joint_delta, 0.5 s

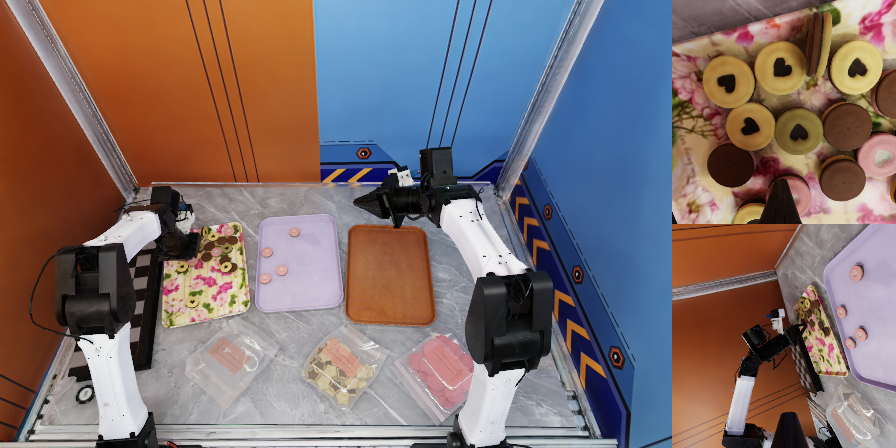R joints 7 108 95 -31 -56 58, 457 -114 258, 32 87 -38, -23 -32 -92, 0. L joints 4 126 96 -44 2 5, 483 333 27, 28 -1 -96, -2 -100 0, 0. Camera -128 -62 881, 64 0 -77, 0 -100 -1

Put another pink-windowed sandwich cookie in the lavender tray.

L478447527444489463537
